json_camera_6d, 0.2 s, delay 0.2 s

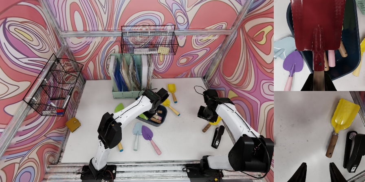R 434 172 816, 21 48 85, 85 34 -40, 40. L 86 144 824, 2 43 90, 68 -67 30, 17. Camera 872, -2 -63 -78
{"right": {"position": [0.434, 0.172, 0.816], "rotation": [0.478, -0.812, 0.336, 0.853, 0.337, -0.398], "gripper": 0.040}, "left": {"position": [0.086, 0.144, 0.824], "rotation": [-0.735, -0.607, 0.304, 0.678, -0.671, 0.300], "gripper": 0.017}}

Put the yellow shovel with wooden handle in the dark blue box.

{"right": {"position": [0.470, 0.201, 0.809], "rotation": [0.688, -0.681, 0.248, 0.694, 0.518, -0.500], "gripper": 0.041}, "left": {"position": [0.105, 0.141, 0.838], "rotation": [-0.813, -0.532, 0.237, 0.581, -0.720, 0.379], "gripper": 0.003}}
